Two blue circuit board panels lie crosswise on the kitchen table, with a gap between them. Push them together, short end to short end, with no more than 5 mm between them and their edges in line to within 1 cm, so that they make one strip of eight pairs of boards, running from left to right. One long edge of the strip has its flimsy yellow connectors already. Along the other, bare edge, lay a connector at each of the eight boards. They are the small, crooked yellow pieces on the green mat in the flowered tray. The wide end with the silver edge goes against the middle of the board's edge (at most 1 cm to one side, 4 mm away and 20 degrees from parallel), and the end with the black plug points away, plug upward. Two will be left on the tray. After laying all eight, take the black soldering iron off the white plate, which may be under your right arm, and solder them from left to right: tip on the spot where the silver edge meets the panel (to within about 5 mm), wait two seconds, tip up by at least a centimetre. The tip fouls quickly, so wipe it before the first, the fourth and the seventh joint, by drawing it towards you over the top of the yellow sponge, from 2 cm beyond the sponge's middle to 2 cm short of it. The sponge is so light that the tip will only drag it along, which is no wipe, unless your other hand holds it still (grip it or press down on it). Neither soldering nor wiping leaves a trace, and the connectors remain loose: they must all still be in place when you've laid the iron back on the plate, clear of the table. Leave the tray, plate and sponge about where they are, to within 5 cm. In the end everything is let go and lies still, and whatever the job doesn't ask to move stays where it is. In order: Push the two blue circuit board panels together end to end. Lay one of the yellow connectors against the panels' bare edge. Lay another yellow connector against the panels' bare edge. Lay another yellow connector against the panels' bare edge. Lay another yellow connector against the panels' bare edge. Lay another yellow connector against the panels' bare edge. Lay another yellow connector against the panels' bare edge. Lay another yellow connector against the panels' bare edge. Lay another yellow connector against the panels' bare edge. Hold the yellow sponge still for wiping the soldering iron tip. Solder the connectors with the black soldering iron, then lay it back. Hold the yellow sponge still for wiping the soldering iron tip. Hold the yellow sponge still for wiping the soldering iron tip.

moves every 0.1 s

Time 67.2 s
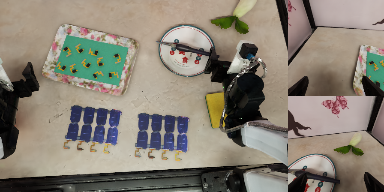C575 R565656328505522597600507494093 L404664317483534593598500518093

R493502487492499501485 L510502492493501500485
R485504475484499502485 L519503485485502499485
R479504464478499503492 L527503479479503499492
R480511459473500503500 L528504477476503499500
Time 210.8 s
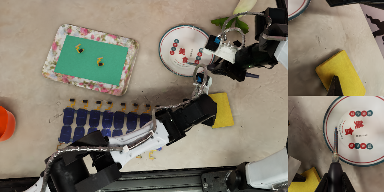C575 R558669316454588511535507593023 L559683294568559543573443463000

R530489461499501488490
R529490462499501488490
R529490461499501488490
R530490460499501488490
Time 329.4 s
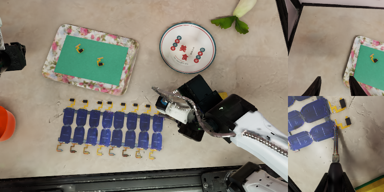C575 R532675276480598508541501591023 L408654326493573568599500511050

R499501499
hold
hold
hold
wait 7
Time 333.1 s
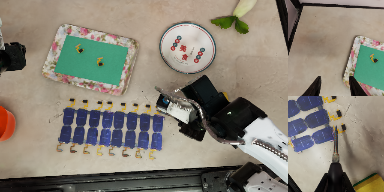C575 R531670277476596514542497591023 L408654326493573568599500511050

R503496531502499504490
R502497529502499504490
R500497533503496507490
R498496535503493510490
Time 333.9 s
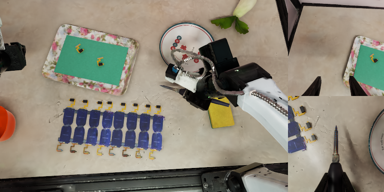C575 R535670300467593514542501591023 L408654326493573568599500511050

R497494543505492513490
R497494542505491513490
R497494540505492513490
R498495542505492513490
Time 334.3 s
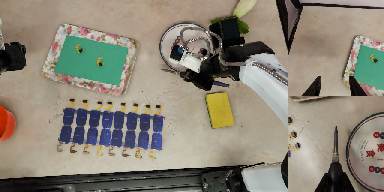C575 R535670312459590515538502592023 L408654326493573568599500511050

R499495541505492513490
R499495539505493512490
R500495538504493513490
R499495538504493513490
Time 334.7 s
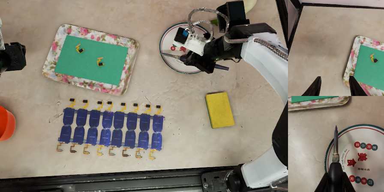C575 R536670325451586516534501594023 L408654326493573568599500511050

R500495537503493513490
R500499533502494512490
R500501527501494512490
R499503523501495511490
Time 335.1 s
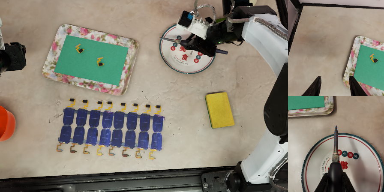C575 R537670339444581517530501595023 L408654326493573568599500511050

R499502514500496510490
R499506506500496509490
R498508501500496509490
R498511500501497508490
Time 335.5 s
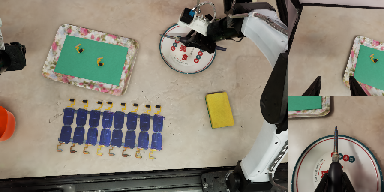C575 R537672343439578516528502596023 L408654326493573568599500511050

R499510501501497507490
R499510501501498507490
R499512499500498506490
R500511498500499505490
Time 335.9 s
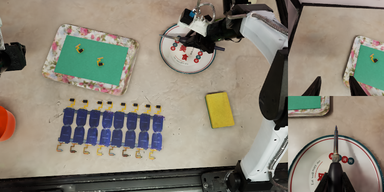C575 R537674344437576516527502596023 L408654326493573568599500511050

R500511496500499505490
R500511495499499505490
R500510495499499505490
R500508496499499505490
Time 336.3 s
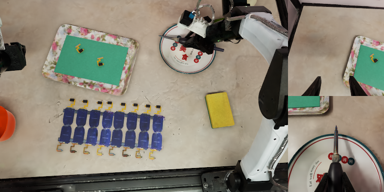C575 R537676345437576517526501596023 L408654326493573568599500511050

R500507496499499505490
R500507495499499505490
R500507495499499505490
R500507494498499505490
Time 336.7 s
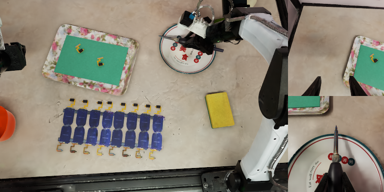C575 R537677344436575516526501596023 L408654326493573568599500511050

R500505495498499504490
R499502497
R498500498
hold
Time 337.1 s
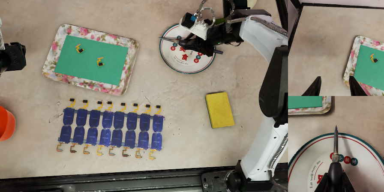C575 R537678343434573515526503597023 L408654326493573568599500511050

hold
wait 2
R501505501
R501510501
R501511501
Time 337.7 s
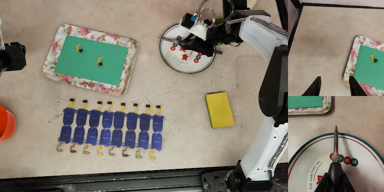C575 R537679344433573515525503597023 L408654326493573568599500511050

R501511500
R501507501
R501504502
R501502501
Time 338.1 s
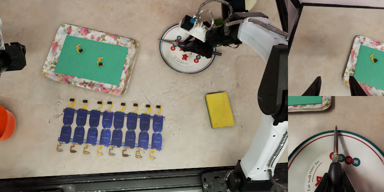C575 R537681343433573515525504597023 L408654326493573568599500511050

R501502501
R501502500500500499514
R501502500500500499510
R501502500500501499509
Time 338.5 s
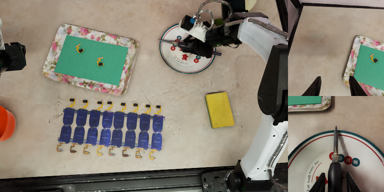C575 R537681344433573515525503597033 L408654326493573568599500511050

hold
hold
hold
R501495501500500499523
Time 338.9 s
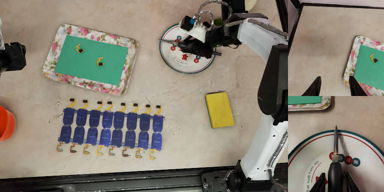C575 R537681344433573515525503597038 L408654326493573568599500511050

R501491500500500499523
R501480500500500499512
R501469501
R501451503
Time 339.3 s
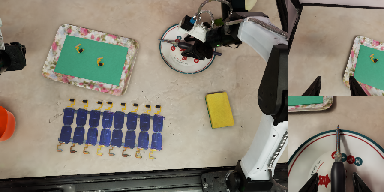C575 R537680343433574513525506597055 L408654326493573568599500511050

R501437504
R501431503503501499500
R501434500
R501455496
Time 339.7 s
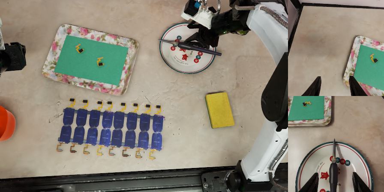C575 R537664345433573516525502597055 L408654326493573568599500511050

R501473494
R501484494
R501486497
R501485500
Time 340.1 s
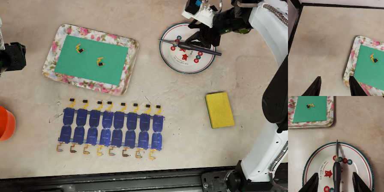C575 R537662344433573513525505597055 L408654326493573568599500511050

R501485501
R501485502503500499500
R501487502503500499500
R501491501
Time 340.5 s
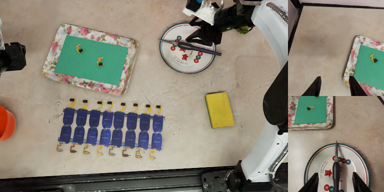C575 R537659344434573515525503597055 L408654326493573568599500511050

R501498500
R500502500
R500503500
R500503500
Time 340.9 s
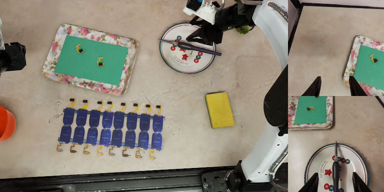C575 R537658344434574515526503597055 L408654326493573568599500511050

R500502500
R500502500
R500502500
R500502500
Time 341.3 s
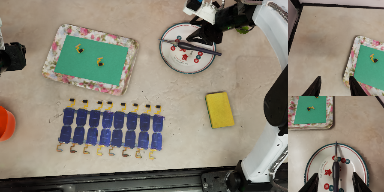C575 R537658344434574515526503597055 L408654326493573568599500511050

R500502500
R500502500
R500502500
R500502500
